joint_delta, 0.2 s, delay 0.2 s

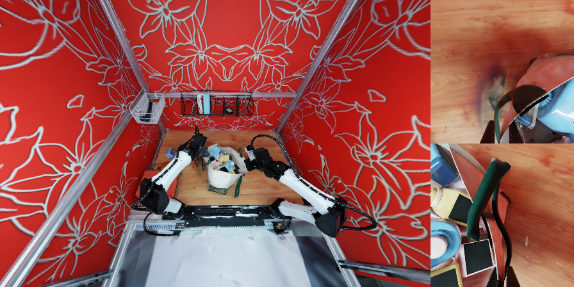R joints 35 63 53 -35 4 10, 269 -130 192, 62 35 -70, 43 -90 -7, 5. L joints -25 81 72 -45 -10 -17, 342 164 199, 59 -10 -80, -10 -99 5, 13. Camera -149 80 879, 64 -1 -77, -1 -100 1

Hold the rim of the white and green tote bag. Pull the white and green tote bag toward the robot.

R499493532451484495536 L503517518496500504487
